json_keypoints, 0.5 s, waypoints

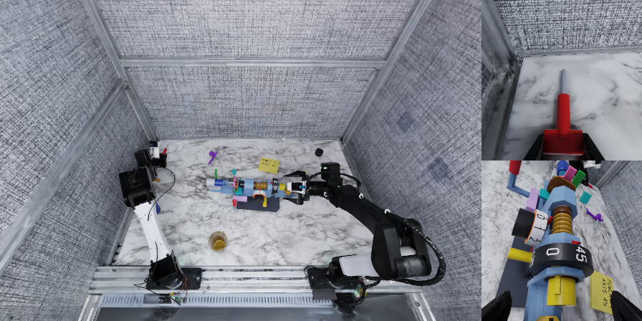R 311 -137 159, 32 85 -43, 86 -6 51, 87. L 611 500 13, 90 -7 -42, -7 -100 0, 33. Camera -132 55 878, 63 0 -78, 0 -100 0
{"right": {"points": [272.6, -238.2, 210.1, 264.9, -133.4, 131.1, 356.9, -140.2, 186.1]}, "left": {"points": [502.8, 508.2, 63.1, 609.5, 473.6, 12.6, 613.2, 526.9, 12.4]}}

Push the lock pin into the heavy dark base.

{"right": {"points": [271.3, -238.4, 208.7, 264.7, -133.1, 130.2, 356.6, -141.0, 185.6]}, "left": {"points": [503.5, 508.8, 101.9, 611.4, 481.1, 53.3, 614.3, 519.6, 53.2]}}
